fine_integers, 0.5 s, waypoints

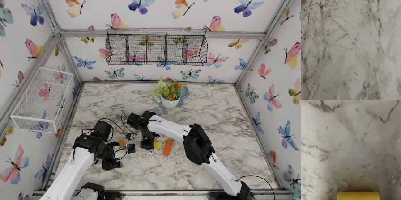R 273 74 16, -1 -9 -100, 99 -12 0, 55. L 148 209 130, 7 -40 -91, -99 -16 -1, 50. Camera -101 85 885, 62 -2 -79, -1 -100 2
27307,7445,1580,23124,20410,-1030,5499,14790,20888,13008,21602,-18443,4609,5028

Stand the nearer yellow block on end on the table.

27838,7454,1481,23228,20335,-797,1524,14790,20889,13004,21608,-18435,4603,5136
